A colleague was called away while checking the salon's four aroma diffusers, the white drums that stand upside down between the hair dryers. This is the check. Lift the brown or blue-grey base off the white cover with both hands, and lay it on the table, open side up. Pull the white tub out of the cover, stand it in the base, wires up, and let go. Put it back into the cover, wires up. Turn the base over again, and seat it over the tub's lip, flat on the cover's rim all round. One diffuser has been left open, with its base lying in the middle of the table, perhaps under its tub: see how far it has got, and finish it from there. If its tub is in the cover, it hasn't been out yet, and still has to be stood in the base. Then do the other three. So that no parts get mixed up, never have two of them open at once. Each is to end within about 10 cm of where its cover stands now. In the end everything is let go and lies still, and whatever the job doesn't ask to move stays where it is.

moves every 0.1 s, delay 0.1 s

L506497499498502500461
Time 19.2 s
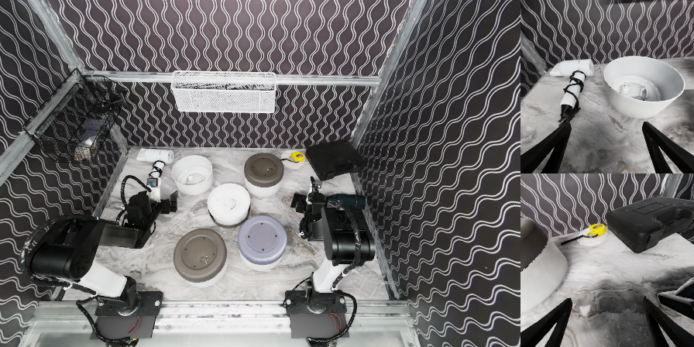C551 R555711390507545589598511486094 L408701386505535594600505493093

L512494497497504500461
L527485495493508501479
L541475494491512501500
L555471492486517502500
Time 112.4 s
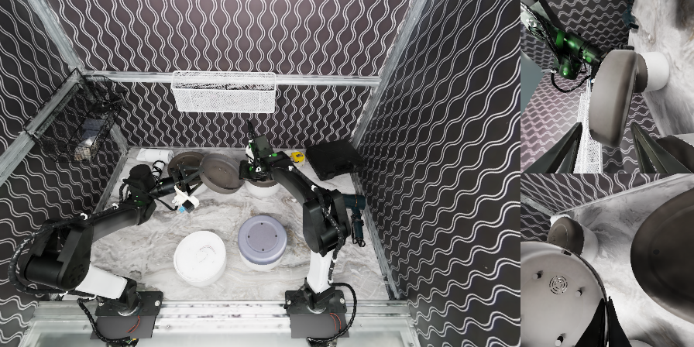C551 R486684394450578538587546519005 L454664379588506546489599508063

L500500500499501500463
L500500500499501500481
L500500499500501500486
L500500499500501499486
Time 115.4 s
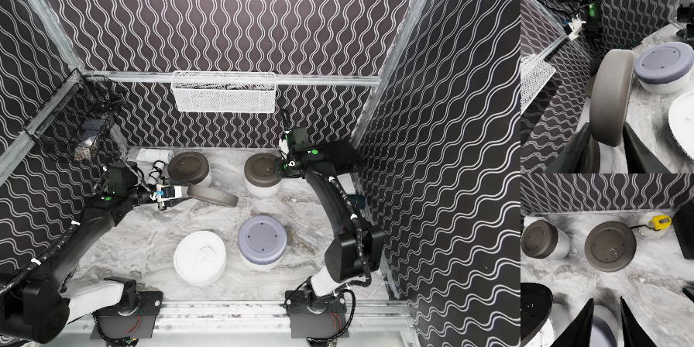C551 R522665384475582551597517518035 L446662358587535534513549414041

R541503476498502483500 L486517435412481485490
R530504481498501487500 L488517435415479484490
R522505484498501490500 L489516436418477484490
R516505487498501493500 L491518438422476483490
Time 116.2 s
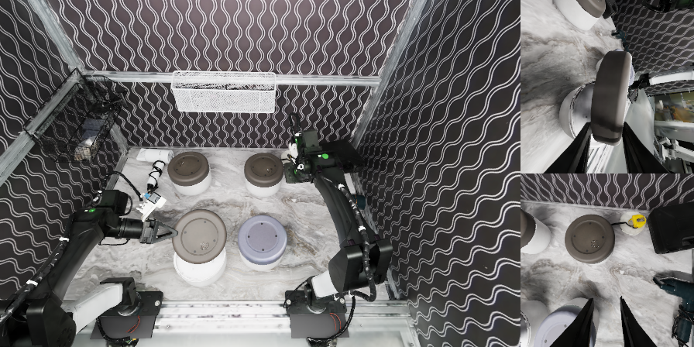C551 R532664380488585552598504518035 L436680330586549513549423459039

R509502492498501497500 L501513467459482485490
R506502494 L504505476472488487490
R503502497 L505500483481492488490
R501502499 L506496488487496490490
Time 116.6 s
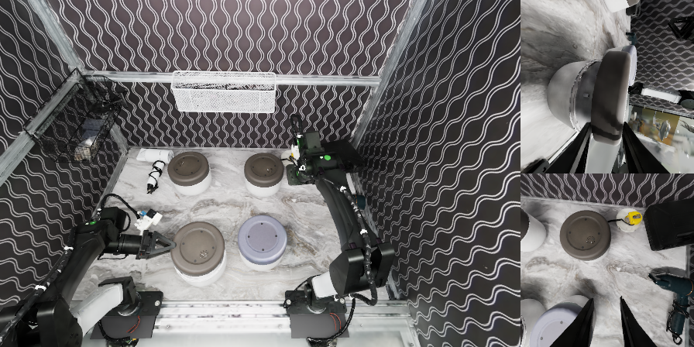C551 R535665378491586551599501517035 L434688323587547512548412496039

L505495490491497491490
L505494492493498492490
L505493492494499493490
L504492492494499493490
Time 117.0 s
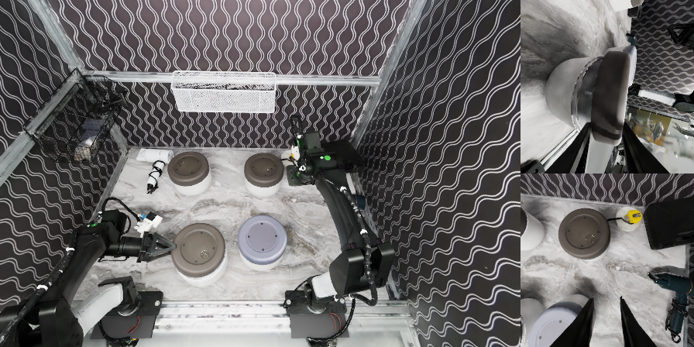C551 R535665378491586550599501517035 L435689322588545512545411501039

L504492492495499494490
L504492492495499494490
L504492492495500494490
L504493493495500495490
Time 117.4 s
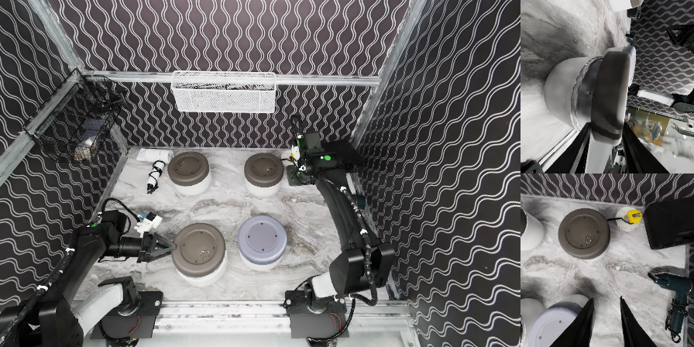C551 R535665378491586550599501517035 L435688322589543512543410503039

L503495495496500496490
L502497497
L501499498
hold
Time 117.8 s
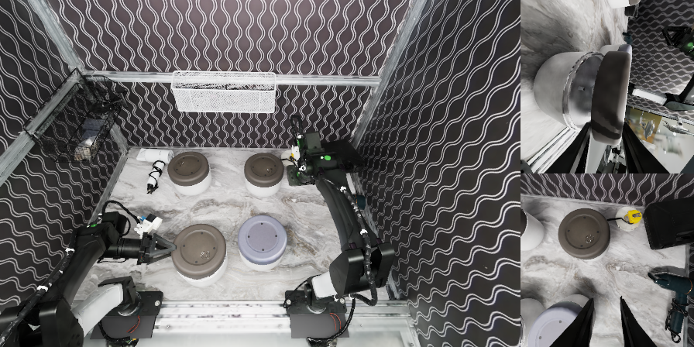C551 R535665378491586550599501517035 L436687320591540511540409506039

hold
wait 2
L500502501502500501490
L500503501504500500490
L501506501505500500490
